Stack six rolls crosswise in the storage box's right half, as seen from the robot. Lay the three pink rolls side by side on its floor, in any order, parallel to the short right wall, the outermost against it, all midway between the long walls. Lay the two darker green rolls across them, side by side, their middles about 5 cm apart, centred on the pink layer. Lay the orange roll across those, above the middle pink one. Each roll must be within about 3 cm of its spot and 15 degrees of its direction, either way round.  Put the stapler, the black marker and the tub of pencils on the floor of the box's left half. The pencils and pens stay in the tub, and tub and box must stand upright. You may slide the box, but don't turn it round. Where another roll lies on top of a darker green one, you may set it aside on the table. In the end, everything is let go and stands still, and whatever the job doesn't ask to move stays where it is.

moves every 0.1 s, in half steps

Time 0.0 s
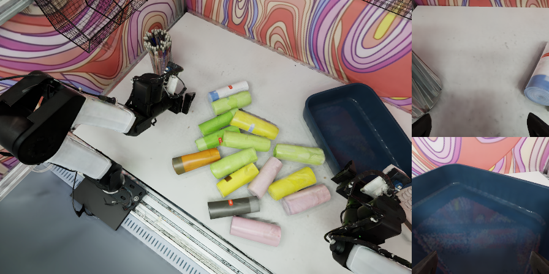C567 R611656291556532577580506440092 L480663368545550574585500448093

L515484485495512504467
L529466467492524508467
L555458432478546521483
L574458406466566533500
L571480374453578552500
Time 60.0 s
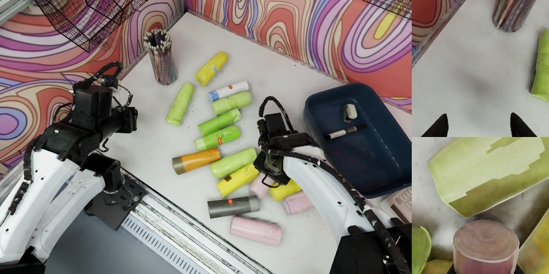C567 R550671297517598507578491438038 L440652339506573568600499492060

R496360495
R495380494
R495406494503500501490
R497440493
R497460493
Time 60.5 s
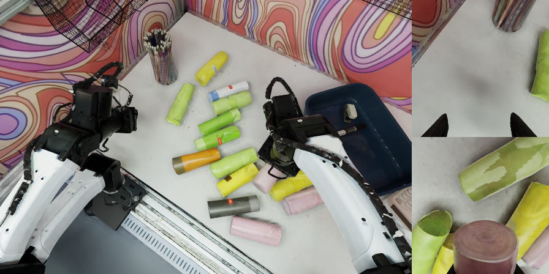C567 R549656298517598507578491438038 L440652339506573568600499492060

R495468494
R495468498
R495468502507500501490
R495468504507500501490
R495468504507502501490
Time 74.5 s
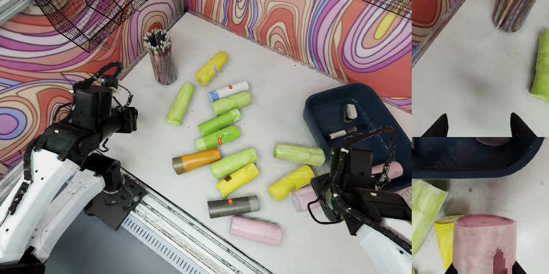C567 R579655277529593522530513405041 L440652339506573568600499492060

R498474481490500502490
R498486486
R500484496
R501482502
R501482506
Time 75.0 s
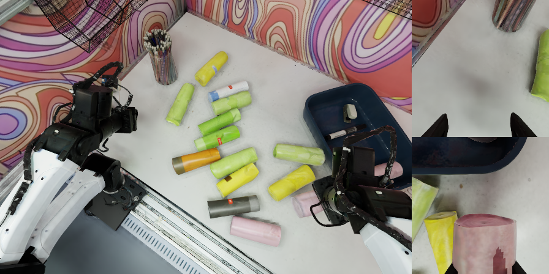C567 R578654274529594517530508405041 L440652339506573568600499492060

R499484507
R499486507
R500490504
R499492503
R498496501
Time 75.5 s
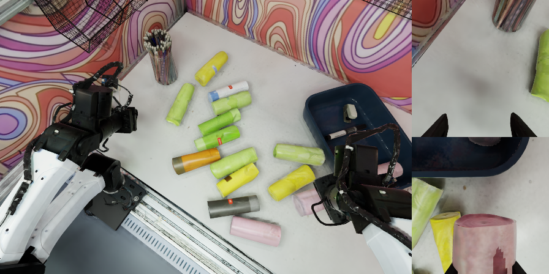C567 R579652275529594518530509405041 L440652339506573568600499492060

hold
hold
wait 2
R516488511497500499490
R531474521494500501490
R565444543491500500490
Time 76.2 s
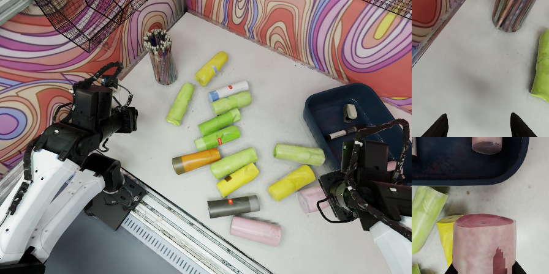C567 R582648278529594519529510405041 L440652339506573568600499492060

R588430555487498499490
R604442561482494499490
R607460559478492501490
R612502564478492501490
R615532571481492502490
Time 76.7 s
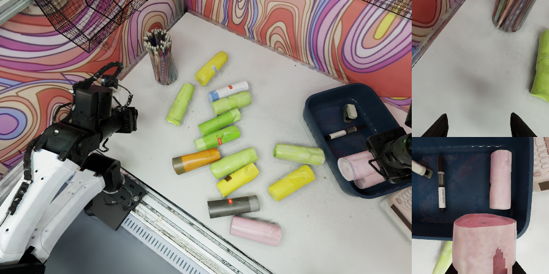C567 R606634294533593516527507404041 L440652339506573568600499492060

R613566577487494499490
R612586584493496499490
R590608569
R573618561501498497490
R547624541
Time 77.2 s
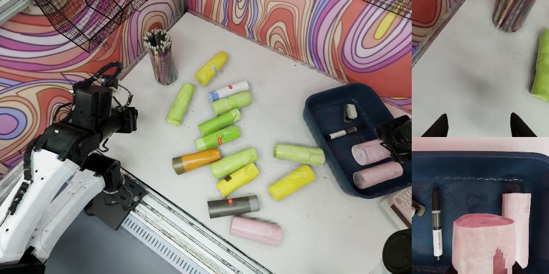C567 R626651307533594512527502404041 L440652339506573568600499492060

R533624529
R519624513500498500490
R517620503498498501490
R515602495496500502490
R512586488
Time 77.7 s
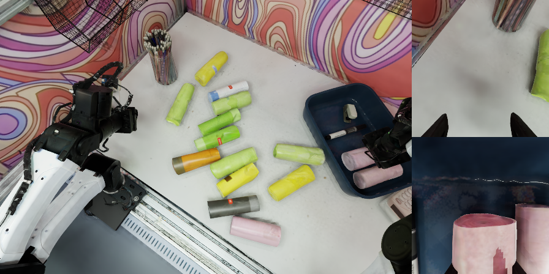C567 R628669307533594510528501404041 L440652339506573568600499492060

R510568487497500503490
R504558485
R500546491495500504490
R496542491495500504490
R498522496496500502517
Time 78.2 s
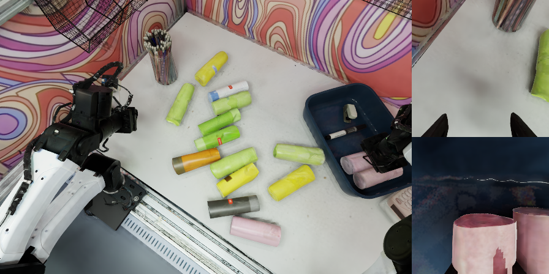C567 R630673305533594510527501404041 L440652339506573568600499492060

R500510500498498501517
R500510500498500501515
R500510500
R500510500
R500512500
R499512498
R499512498
R499512498
R499512498
R499512498
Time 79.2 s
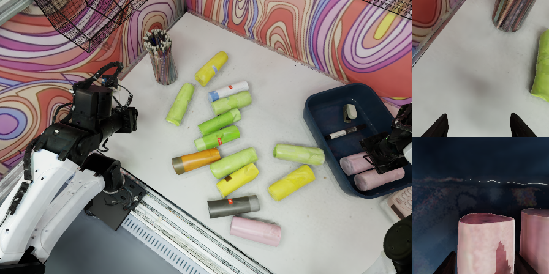C567 R630673305533594511527501404056 L440652339506573568600499492060

R498512496
R499508498
R499504498
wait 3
R496476500502500499500
R494450501
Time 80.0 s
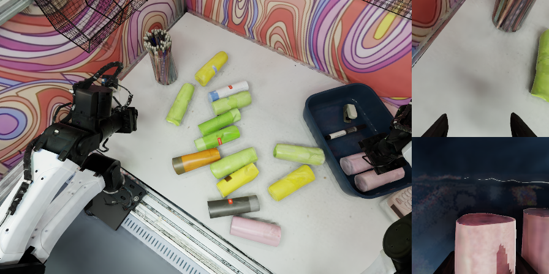C567 R630674305532594509527500404056 L440652339506573568600499492060

R486408498
R482366495504498498500
R473350493506482495500
R459346492510466493500
R438378493509436491520
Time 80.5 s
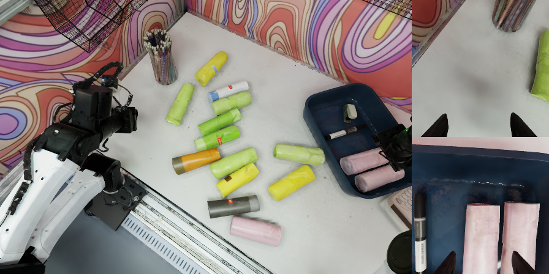C567 R628654304533593513534501406060 L440652339506573568600499492060

R420416496508412492520
R404460486502398495511
R400478488502394495500
R396480483505392496500
R393474480508390494500
